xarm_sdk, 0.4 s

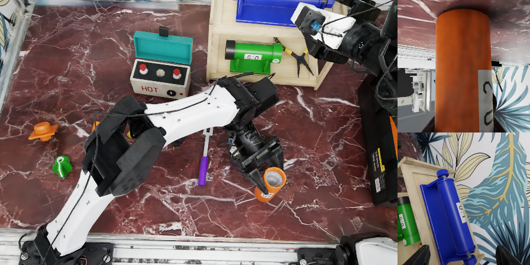R 401 -184 345, 83 47 -31, 50 -36 79, 62. L 159 -140 94, -68 -53 -50, 62 -79 -1, 46. Camera -49 19 822, 41 0 -91, 2 -100 1
right.set_servo_cartesian([401.3, -184.5, 345.0, 111.4, -32.0, 107.6])
right.set_gripper_position(562)
left.set_servo_cartesian([159.4, -140.5, 93.7, -179.3, 60.1, 38.7])
left.set_gripper_position(417)

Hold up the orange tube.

right.set_servo_cartesian([379.2, -179.7, 390.7, 98.2, -35.2, 122.6])
right.set_gripper_position(563)
left.set_servo_cartesian([159.4, -140.7, 97.5, -180.1, 60.4, 38.0])
left.set_gripper_position(0)
